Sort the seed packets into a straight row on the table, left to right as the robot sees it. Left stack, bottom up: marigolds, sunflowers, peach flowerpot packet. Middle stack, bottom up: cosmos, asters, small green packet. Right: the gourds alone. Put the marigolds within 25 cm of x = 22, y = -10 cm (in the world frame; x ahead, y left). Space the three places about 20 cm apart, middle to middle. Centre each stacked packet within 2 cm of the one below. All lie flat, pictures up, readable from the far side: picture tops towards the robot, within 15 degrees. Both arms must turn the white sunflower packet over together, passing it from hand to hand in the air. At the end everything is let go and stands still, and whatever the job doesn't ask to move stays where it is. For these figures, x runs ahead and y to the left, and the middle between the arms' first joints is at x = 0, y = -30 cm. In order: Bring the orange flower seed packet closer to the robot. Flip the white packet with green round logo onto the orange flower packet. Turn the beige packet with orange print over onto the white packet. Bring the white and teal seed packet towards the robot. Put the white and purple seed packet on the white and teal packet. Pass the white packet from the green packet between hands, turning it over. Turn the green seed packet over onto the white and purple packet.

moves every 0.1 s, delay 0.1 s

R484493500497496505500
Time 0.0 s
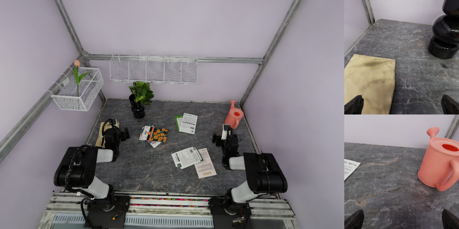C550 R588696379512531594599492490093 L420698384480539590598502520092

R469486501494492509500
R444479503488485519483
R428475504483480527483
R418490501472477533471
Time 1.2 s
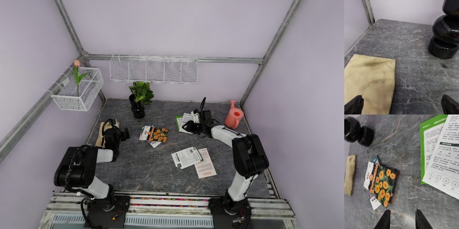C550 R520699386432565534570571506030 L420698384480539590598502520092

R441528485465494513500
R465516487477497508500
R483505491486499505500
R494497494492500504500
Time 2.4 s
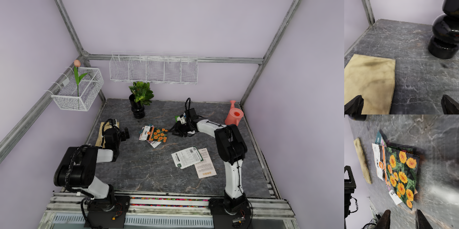C550 R505705382423563510561578487030 L420698384480539590598502520092

hold
hold
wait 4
R497511505501502500500
R493522510501503500500
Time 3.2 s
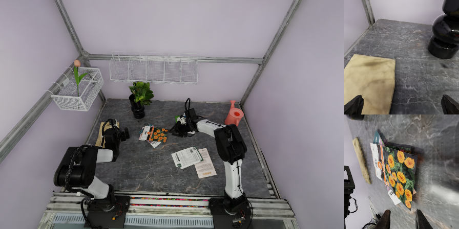C550 R505706382423563510561578487030 L420698384480539590598502520092

R491528513501504500500
R491530513501504500500
R491520510502503500500
R492510509504503501500
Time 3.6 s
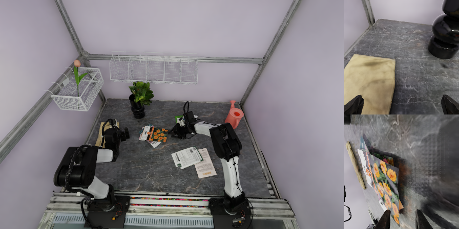C550 R504716385423563510561577483030 L420698384480539590598502520092

R494503507504502500500
R497504504503502499500
R498504503
R499504502
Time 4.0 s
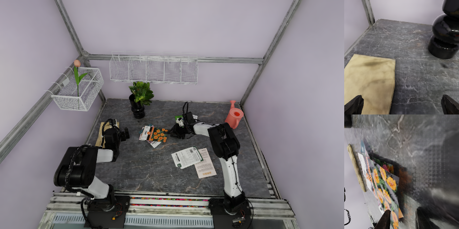C550 R502716386423562513560578484030 L420698384480539590598502520092

R493504502
R487504503
R483504503
R482504503
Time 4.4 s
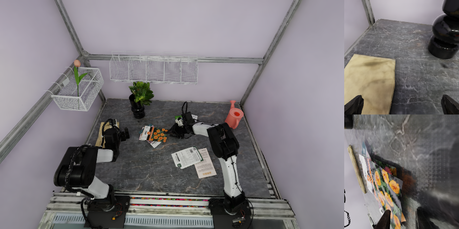C550 R499716387423562513560578485030 L420698384480539590598502520092

R489506502500501499495
R496509502500501499495
R502511501500502499490
R506513501500502499490
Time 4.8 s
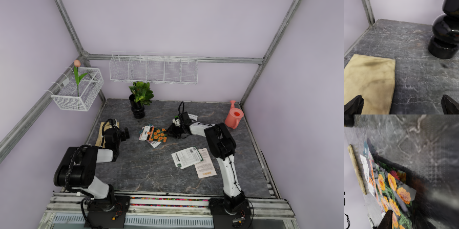C550 R496717387422562513560579486022 L420698384480539590598502520092

R507512500499502499490
R507511499499501499491
R505508498499501499493
R505505498499501500494
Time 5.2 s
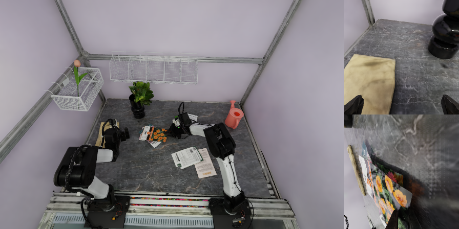C550 R496717388422561514559579487012 L420698384480539590598502520092

R505492498499501503495
R504479497499501507495
R500466497499502510505
R495453498500502512500
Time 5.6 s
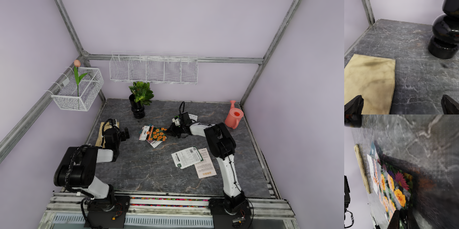C550 R495713388417555513553584487008 L420698384480539590598502520092

R489448500501502513500
R484445501503501515505
R488456501503501512500
R491465500503500509505
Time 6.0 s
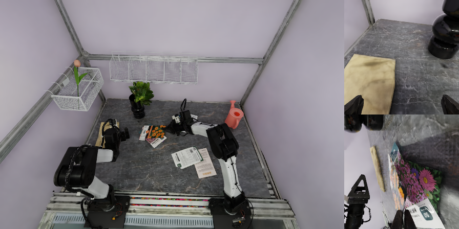C550 R492704389413546516544588485003 L420698384480539590598502520092

R495474498503499506500
R497477498504499504505
R497478498504499504500
R498478498504499504500
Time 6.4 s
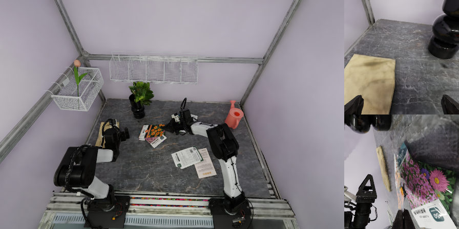C550 R492703389412545516543589485002 L420698384480539590598502520092

R498480498504499503500
R499487498503499502500
R499496498
R500504498
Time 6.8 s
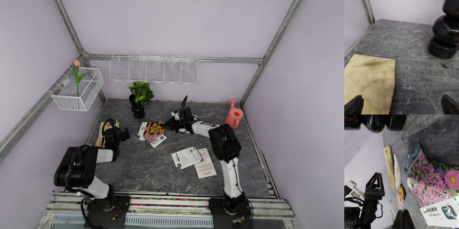C550 R491696389410541517540591490002 L420698384480539590598502520092

R501507498
R501505499
R501504500
R500503500
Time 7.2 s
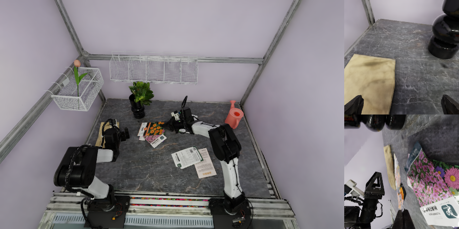C550 R491698389411542517540591489002 L420698384481539590598502520092

R500503500
R500503500
R500503500
R500503500
R500503500
R500503500
R500503500
R501503500
R501503500
R501503501
R501503500
R506491497501508500500 L516493496502503492500
R512480493502516502500 L533486492504506484500
R524464486504531509500 L556476485506511467481
R529440488509542517500 L573469480507516454481
R538426490512549530500 L581470477501519444472
